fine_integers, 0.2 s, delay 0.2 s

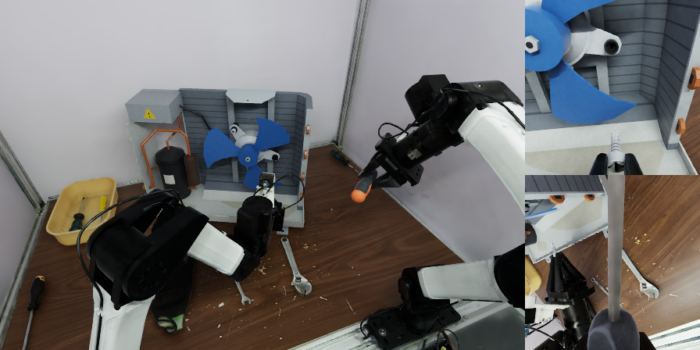R 202 -273 277, 44 35 -83, -67 -49 -56, 25. L 356 -96 147, 86 -49 -13, -50 -86 -6, 12. Camera -191 114 657, 76 -27 -59, -34 -94 0
20194,-27287,27691,-23078,11609,-3323,2456,35598,-9585,14702,20644,-6146,18489,1232

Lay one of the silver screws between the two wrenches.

20196,-27286,27699,-23075,11596,-3336,0,30802,-7391,12032,21071,-8349,15731,738
